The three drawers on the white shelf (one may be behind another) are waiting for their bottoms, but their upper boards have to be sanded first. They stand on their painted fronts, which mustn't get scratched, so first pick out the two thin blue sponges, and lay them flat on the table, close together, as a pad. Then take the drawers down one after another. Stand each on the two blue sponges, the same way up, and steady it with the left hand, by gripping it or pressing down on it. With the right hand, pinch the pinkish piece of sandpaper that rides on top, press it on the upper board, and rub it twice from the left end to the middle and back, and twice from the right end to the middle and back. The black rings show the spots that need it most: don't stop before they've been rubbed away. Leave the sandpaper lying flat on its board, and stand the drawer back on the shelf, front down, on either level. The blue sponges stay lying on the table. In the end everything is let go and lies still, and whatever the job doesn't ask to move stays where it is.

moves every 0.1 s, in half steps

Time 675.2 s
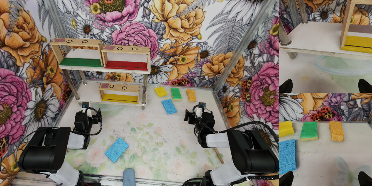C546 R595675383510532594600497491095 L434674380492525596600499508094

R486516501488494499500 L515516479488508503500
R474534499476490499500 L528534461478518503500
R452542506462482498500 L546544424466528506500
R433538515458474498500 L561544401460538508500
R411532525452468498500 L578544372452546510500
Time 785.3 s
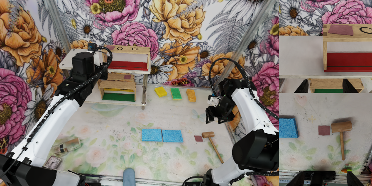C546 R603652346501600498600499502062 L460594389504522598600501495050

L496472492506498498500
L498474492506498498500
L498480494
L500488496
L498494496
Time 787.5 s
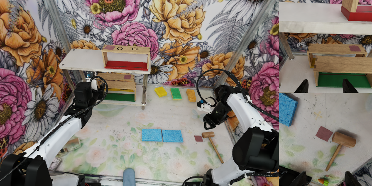C546 R603664347501600498583501555057 L450630389504520598600498496050

R492560506508388498500 L475604517520508501500
R490558506508388498500 L477606519516506503500
R490556506508392498500 L479608517510506503500
R490552505508400498500 L485586513508506504500
R490548503506408498500 L486570509508504504500
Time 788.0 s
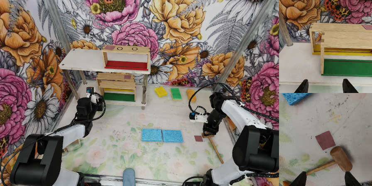C546 R602676347501600499536501593057 L445655391505521598600497496050

R490542503506418498500 L490546506506504504500
R492540504506428498500 L494540502502504504500
R494546504506444498500 L496524500
R494554502504458498500 L498518498
R494562498502474498500 L498520498
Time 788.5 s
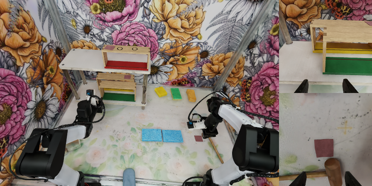C546 R602683347501600502504498600057 L444658391505519598600497495050

R494568494500486500500 L498522498
R494560490496492500500 L498524498
R493546486494494500500 L500524498
R494526490496494500500 L500522498
R493516488496494500500 L500510498
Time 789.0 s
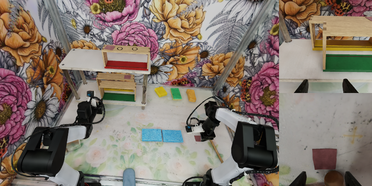C546 R602692347501600502501498600057 L444661391506520598600498494050

R493514486494494500500
R493514484494494500500
R493514484494494500500
R493514484494494500500
R493512486494496500500
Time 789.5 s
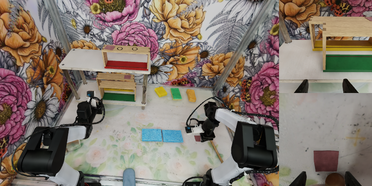C546 R601693346501600501499499600057 L443661391506519598600499494050

R495506490
R498504494
hold
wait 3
R502504504
R502508506
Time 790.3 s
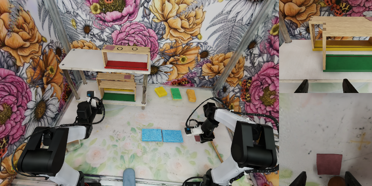C546 R601694345501600499498501600057 L443661391506519598600499494050

R503512510502502500500
R503510512
R503512510
R502514508
R502512506
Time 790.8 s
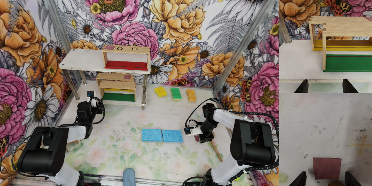C546 R601696346501600499498501600057 L443661391506519598600499494050

R502512506
R502514506
R502518504
R502520504
R500500500500500500500
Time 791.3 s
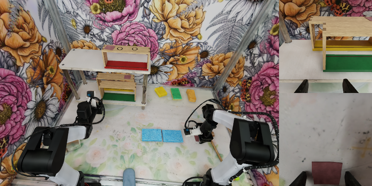C546 R601698346501600500498500600057 L443661391506520598600499494050

hold
R500498500
R500496500
R500494500
R500492498
R500492498
R502490498
R502490498
R500496498500500500487
R500504498500502500487
R502504498500502500477
R502502498500502500484
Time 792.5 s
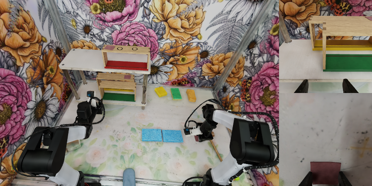C546 R601698347501600500498500600038 L443661391506520598600499494050

R500502494498502500490
R500502494498502500491
R500502494498502500491
R500502496
R500502494
R500502494
R500502496
R500502496
R500502496
R500502496
R500502496
R499482486494500500490 L501506514504500500490
R497464476490502501490 L500512530506500500490
R493434476490504501490 L499530550506498500495
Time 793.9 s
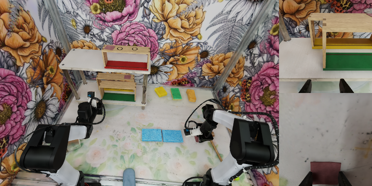C546 R601697344501600496498504600038 L443665392506522597600499494041

R489406485494506500490 L497534566506498500500
R490392505504522500490 L498514576510498499500
R493394512506536498490 L498498576512500499500
R494410506504560498490 L500484574512500499500
R496422504502578498490 L500482574510500499500
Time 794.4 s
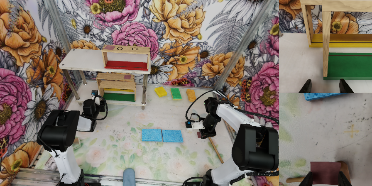C546 R599682344501600495517505598038 L443673404506523597600499494041

R496424500502594498490 L502484570510500499500
R498420502504602496490 L501492564506500500500
R496416504506606496490 L500500546
R496414506506606496490 L500500534
R496418506508602496490 L501500522
